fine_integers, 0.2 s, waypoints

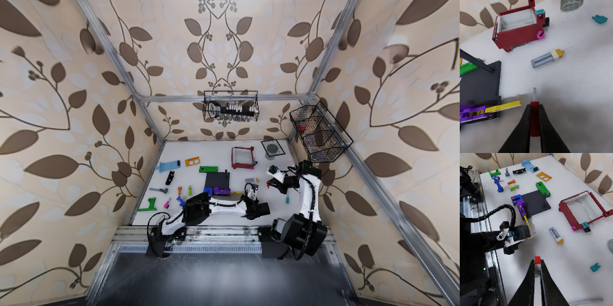R 209 -264 217, 30 68 -67, 90 -43 -3, 8. L 210 -153 62, 80 0 -60, -20 -94 -28, 12. Camera -140 -64 896, 64 2 -77, 1 -100 -2
20930,-26375,21721,-21380,-13326,-9280,756,20998,-15282,6150,-26322,4586,-13250,1194

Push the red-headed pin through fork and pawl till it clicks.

20003,-23332,21971,-22170,-14710,-6885,0,18917,-8082,10238,-23592,4567,-12732,0
